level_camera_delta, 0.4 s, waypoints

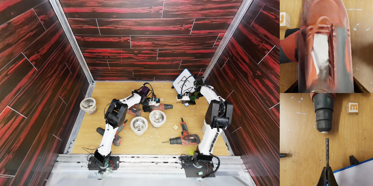R 346 797 547, -41 90 14, -3 -17 98, 4. L 84 863 538, 49 87 9, 3 9 -100, 67. Camera 897, -1 78 63, 100 1 0

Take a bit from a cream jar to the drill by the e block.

R500500500500500500496 L490504497499501505459
